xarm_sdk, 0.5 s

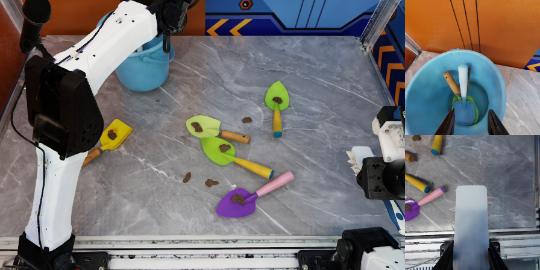R 119 -308 211, 41 -5 -91, -3 -100 4, 32. L 546 121 237, 76 33 -56, 30 -94 -15, 38. Camera -116 4 720, 55 -1 -84, -1 -100 0
right.set_servo_cartesian([118.6, -308.3, 211.3, 177.5, -24.4, -0.7])
right.set_gripper_position(294)
left.set_servo_cartesian([545.7, 120.8, 236.8, -165.4, -54.4, 5.8])
left.set_gripper_position(346)

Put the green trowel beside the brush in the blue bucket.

right.set_gripper_position(0)
left.set_servo_cartesian([466.4, 1.7, 172.8, -172.7, -55.0, 1.6])
left.set_gripper_position(419)
